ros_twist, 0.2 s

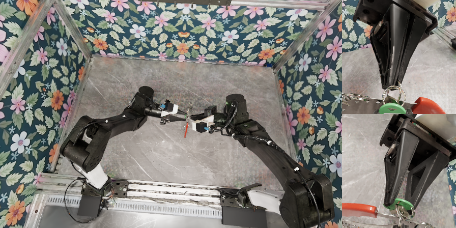R 295 -63 196, 22 87 -45, 76 14 63, 1. L 302 -17 181, -10 -98 -14, -98 13 -18, 22. Camera -2 16 884, 41 2 -91, 7 -100 0

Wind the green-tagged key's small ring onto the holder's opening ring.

right_twist: {linear: {x: 0.005, y: 0.004, z: 0.000}, angular: {x: -0.06, y: 0.28, z: 0.00}}
right_gripper: {position: 0.000}
left_twist: {linear: {x: 0.002, y: 0.000, z: -0.001}, angular: {x: 0.00, y: -0.01, z: 0.02}}
left_gripper: {position: 0.019}
